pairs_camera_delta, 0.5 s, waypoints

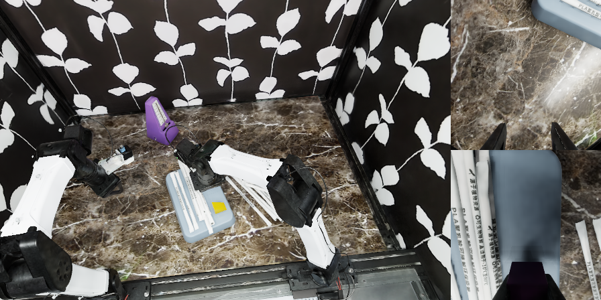R -58 116 896, -3 39 92, 94 -29 16, 28. L -340 109 807, 19 41 89, 73 55 -41, 43. Camera 879, -3 -57 -82

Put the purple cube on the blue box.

R: position x=-1 y=-7 z=-3 rotation rx=+1.4 ry=-0.1 rz=+1.1 grip=-10 | L: position x=+4 y=-3 z=-3 rotation rx=+0.3 ry=+1.3 rz=+0.0 grip=+1
